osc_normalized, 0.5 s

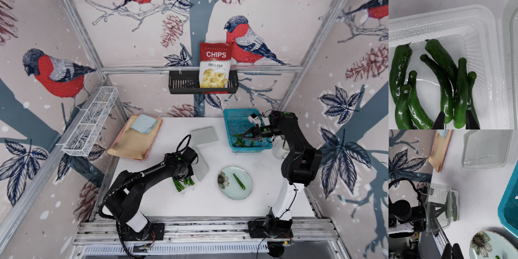R 398 -212 225, 10 89 -45, 22 -46 -86, 0. L 261 108 61, 24 -7 -97, 24 -96 13, 21. Camera -107 60 898, 64 -1 -77, -2 -100 0

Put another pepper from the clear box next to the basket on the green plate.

[0.000, 0.000, 0.000, 0.000, 0.000, 0.000, 1.00, 0.010, 0.000, -0.036, -0.008, -0.004, -0.010, 0.53]
